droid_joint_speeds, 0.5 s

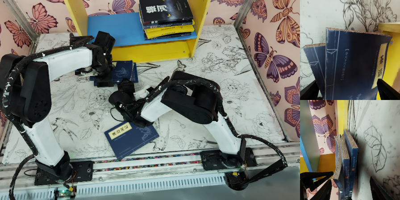R joints 63 128 62 37 53 112, 341 69 37, 95 10 -31, -30 -6 -95, 61. L joints -25 109 76 -37 -10 -114, 394 151 55, 37 1 -93, 93 1 37, 93. Camera -115 2 710, 49 -4 -87, -8 -100 0

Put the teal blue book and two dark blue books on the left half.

[0.00, 0.00, 0.00, 0.00, 0.00, 0.00, 0.33, 0.00, -0.01, 0.00, 0.00, 0.00, 0.00, 0.02]
